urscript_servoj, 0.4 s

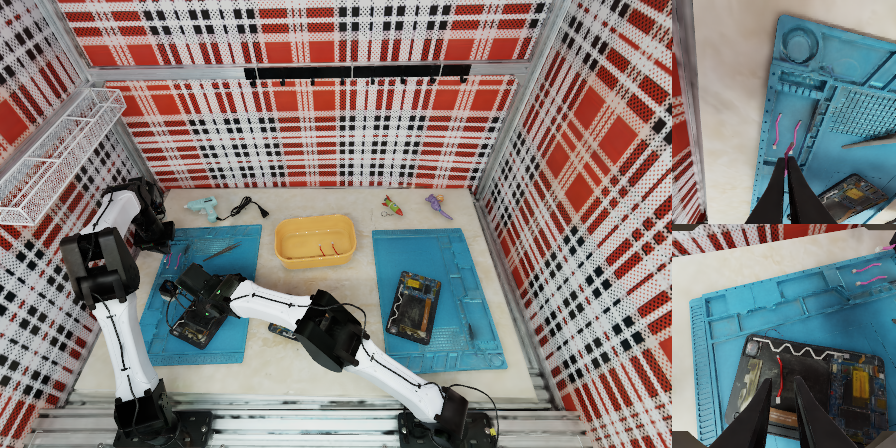R joints 65 152 134 -33 -7 -10, 259 298 46, 16 61 -78, 97 -24 1, 23. L joints 16 135 117 -70 0 2, 453 436 61, 4 2 -100, 24 -97 -1, 2. Camera -135 -86 873, 65 2 -76, 1 -100 -2
servoj([1.1364, 2.6575, 2.3303, -0.5725, -0.1153, -0.1738]) # right
rq_move(189) # right
servoj([0.2754, 2.3558, 2.0496, -1.2135, 0.0006, 0.0384]) # left
rq_move(248) # left

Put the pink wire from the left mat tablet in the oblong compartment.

servoj([1.1389, 2.6650, 2.3482, -0.5815, -0.1290, -0.1828]) # right
rq_move(190) # right
servoj([0.2769, 2.4714, 2.0812, -1.1804, 0.0104, 0.0631]) # left
rq_move(251) # left
